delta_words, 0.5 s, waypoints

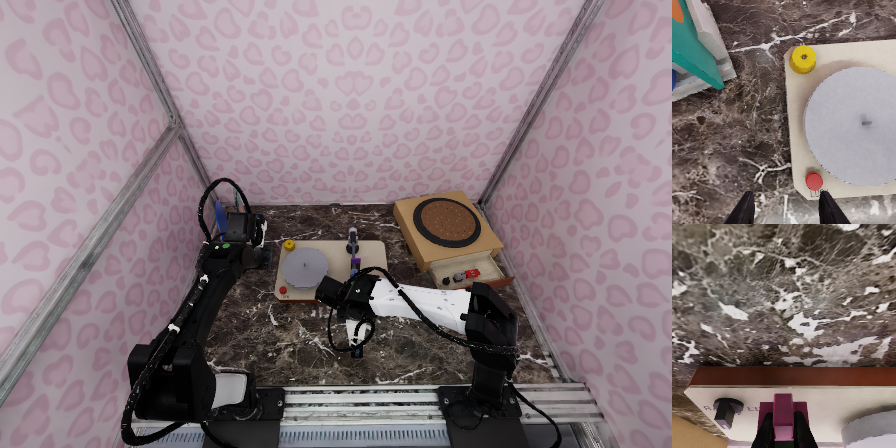R 49 789 331, 3 94 33, -100 3 2, 11. L -222 692 458, 5 84 53, 100 -1 -8, 39. Camera 888, -1 76 65, 100 1 0

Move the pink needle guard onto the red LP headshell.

R right 7 up 2 near 5 tipaway 0 close 3 L right 5 down 1 away 4 tipaway 0 close 1
